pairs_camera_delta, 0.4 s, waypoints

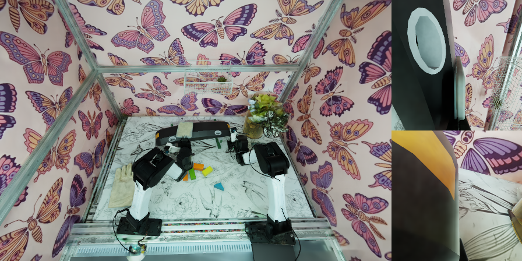R 245 40 1096, -11 -50 86, 97 -25 -3, 4. L -66 36 942, -10 -77 63, -5 -63 -77, 3. Camera 898, 1 -63 -77

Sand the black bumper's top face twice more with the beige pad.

R: position x=-1 y=+1 z=+0 rotation rx=-0.2 ry=-0.1 rz=-0.2 grip=-4 | L: position x=-105 y=+37 z=+14 rotation rx=-2.8 ry=+4.2 rz=-4.5 grip=-3
